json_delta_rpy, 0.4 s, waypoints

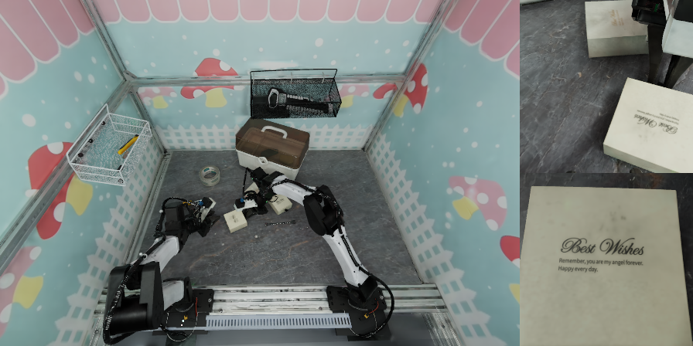R 326 93 18, -31 59 -75, 90 44 -2, 11. L 292 222 82, 61 -61 -51, -70 -71 1, 27. Camera -124 46 887, 62 -1 -78, -1 -100 1

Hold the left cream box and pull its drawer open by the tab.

{"right": {"position": {"x": 4.2, "y": 14.5, "z": 20.7}, "rotation": {"roll": 1.1, "pitch": 0.1, "yaw": -16.1}, "grip": 0.09}, "left": {"position": {"x": -0.2, "y": 1.9, "z": 1.1}, "rotation": {"roll": 0.0, "pitch": 0.0, "yaw": 0.1}, "grip": 0.29}}
